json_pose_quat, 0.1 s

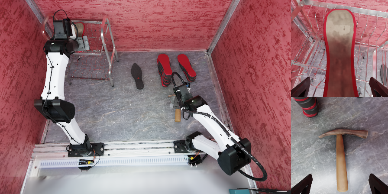R 230 -257 132, 48 -11 -87, -22 -98 1, 94. L 501 316 342, 76 11 -64, 14 -99 0, 94. Camera -148 -24 955, 46 -2 -89, -4 -100 1
{"right": {"position": [0.230, -0.257, 0.132], "rotation": [0.030, 0.962, -0.106, 0.251], "gripper": 0.094}, "left": {"position": [0.501, 0.316, 0.342], "rotation": [0.030, -0.905, -0.063, -0.420], "gripper": 0.094}}

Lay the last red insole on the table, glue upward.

{"right": {"gripper": 0.095}, "left": {"gripper": 0.054}}
